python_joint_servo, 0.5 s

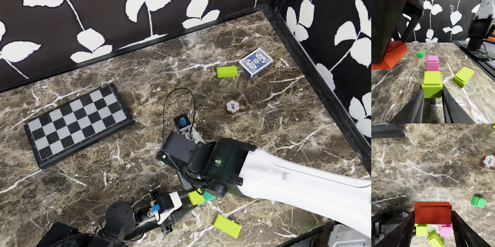R joints 45 96 71 -48 15 37, 291 -85 110, 37 1 -93, 7 -100 2, 63. L joints -40 127 30 83 47 10, 220 -43 43, 4 -99 -16, -100 -4 2, 30. Camera 137 -8 759, 37 -13 -92, -36 -93 -1
right.servo_j([0.781, 1.667, 1.234, -0.845, 0.254, 0.648])
right.gripper.move(0.063)
left.servo_j([-0.705, 2.209, 0.520, 1.442, 0.816, 0.176])
left.gripper.move(0.030)

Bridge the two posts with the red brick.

right.servo_j([0.909, 1.479, 1.040, -0.847, 0.325, 0.809])
right.gripper.move(0.051)
left.gripper.move(0.022)
